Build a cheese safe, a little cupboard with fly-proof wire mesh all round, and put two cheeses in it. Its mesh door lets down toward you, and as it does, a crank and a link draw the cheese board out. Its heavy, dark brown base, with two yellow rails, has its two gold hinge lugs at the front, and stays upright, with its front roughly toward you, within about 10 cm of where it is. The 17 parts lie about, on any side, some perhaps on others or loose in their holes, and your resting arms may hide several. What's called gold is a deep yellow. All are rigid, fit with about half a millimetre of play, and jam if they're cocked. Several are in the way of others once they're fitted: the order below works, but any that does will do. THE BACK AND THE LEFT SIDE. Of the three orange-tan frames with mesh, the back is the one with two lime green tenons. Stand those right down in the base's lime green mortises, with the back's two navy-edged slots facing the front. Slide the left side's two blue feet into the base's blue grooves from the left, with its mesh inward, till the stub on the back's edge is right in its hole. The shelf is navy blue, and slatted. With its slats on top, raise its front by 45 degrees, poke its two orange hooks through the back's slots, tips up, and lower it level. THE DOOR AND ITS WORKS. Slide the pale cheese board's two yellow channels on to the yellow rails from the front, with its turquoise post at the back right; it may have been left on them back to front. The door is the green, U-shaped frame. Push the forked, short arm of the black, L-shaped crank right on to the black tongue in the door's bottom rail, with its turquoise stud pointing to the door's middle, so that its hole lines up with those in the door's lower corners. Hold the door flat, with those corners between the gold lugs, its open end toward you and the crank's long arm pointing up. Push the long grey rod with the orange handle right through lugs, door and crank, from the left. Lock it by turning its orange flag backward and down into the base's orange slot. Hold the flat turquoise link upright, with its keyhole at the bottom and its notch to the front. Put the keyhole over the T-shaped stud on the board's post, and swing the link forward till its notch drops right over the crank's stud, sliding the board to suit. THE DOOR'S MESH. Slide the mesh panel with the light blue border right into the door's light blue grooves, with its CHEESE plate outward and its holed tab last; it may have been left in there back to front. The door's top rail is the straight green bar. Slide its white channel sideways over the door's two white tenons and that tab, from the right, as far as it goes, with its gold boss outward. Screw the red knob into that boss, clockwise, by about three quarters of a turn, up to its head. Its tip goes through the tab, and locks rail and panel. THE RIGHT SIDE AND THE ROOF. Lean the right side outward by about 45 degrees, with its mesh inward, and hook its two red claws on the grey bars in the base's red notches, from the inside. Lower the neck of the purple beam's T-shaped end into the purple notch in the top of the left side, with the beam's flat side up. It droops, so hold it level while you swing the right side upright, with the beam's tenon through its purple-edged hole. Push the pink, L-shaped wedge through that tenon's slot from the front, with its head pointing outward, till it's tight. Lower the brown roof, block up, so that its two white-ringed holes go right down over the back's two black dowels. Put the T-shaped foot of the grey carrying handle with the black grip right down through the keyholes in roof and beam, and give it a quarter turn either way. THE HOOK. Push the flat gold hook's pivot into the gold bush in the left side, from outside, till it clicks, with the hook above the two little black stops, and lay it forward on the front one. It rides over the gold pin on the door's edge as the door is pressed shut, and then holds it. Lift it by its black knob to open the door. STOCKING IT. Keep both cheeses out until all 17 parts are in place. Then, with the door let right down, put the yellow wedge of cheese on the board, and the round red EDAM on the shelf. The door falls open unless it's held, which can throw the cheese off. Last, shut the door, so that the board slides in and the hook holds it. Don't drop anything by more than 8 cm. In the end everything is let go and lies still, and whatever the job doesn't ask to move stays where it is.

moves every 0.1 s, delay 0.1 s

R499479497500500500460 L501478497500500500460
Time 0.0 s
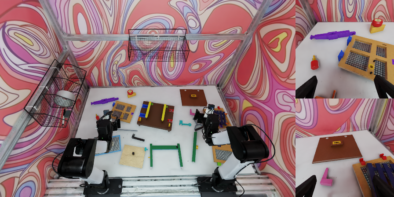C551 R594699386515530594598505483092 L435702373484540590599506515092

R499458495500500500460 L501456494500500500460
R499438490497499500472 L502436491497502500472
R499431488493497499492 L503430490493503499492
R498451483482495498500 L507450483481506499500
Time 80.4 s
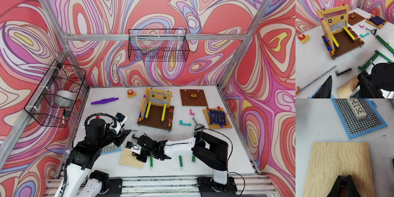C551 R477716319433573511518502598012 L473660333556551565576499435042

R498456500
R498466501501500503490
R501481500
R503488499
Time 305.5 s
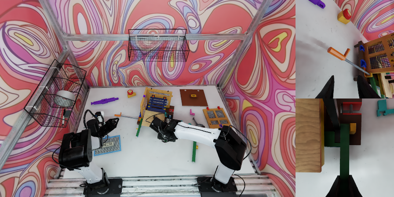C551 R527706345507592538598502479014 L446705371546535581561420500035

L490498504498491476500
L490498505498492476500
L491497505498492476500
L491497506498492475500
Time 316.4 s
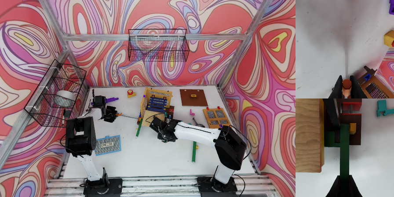C551 R527706345507592538598502479014 L445710385535582545519446582011

hold
hold
L504501498
L508501496
L510501495499500499490
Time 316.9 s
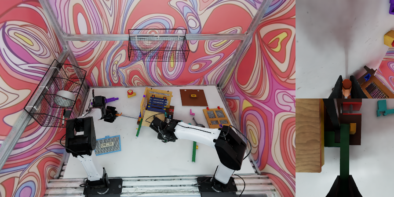C551 R527706345507592538598502479014 L445710385536581546518446582011

L512499495
L516498495
L515497495
L517496496
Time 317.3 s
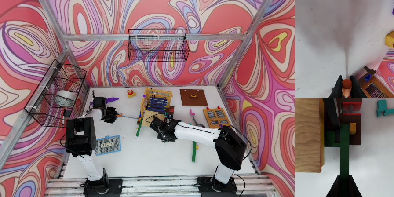C551 R527706345507592538598502478014 L446711384536581546516446583011

L521495495
L525496494
L527496494500503499490
L528495494500504499490
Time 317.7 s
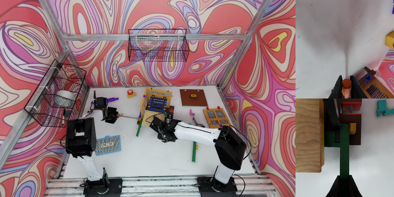C551 R527706345507592538598502479014 L447712384534582547516446583011

L528494492500504498490
L532494492500504498490
L533494491499504497490
L535494491499505496490
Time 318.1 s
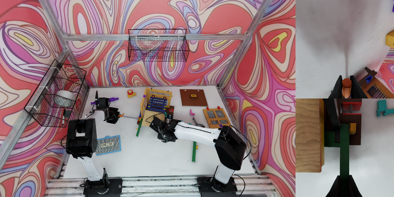C551 R527706345507592538598502479014 L449712384531582548516446583011

L537494490499505495490
L540494490499506495490
L542494490499506494490
L544494489499507493490
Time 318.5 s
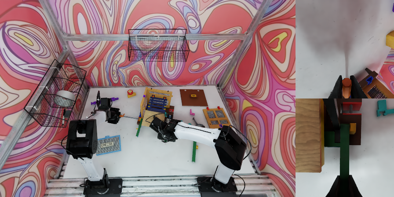C551 R527706345507592538598502479014 L450712384528583548516446583012

L547494488498508492490
L550494487498509492490
L553494487498509491490
L553494486498510490490
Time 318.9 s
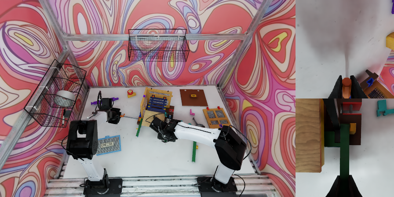C551 R527706345507592538598502479014 L450712384524584549516447583012

L555494486498510489490
L557494486498510489490
L559494486499510489490
L560494486499511488490
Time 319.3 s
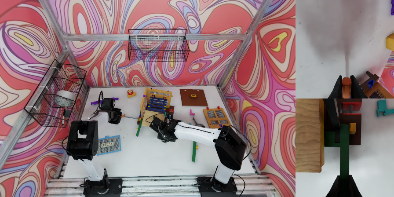C551 R527706345507592538598502478014 L450712383520584550515447583012

L560493486498512486490
L560493486498513485490
L560493486497514484490
L560493486497514484490
